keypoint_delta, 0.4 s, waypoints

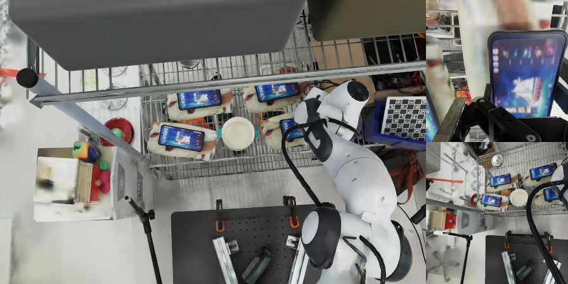R 339 1235 293, -16 99 -6, 16 -4 -99, 79. Camera 1311, 0 98 19, 100 0 0

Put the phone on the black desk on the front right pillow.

R492518508499495467489503548
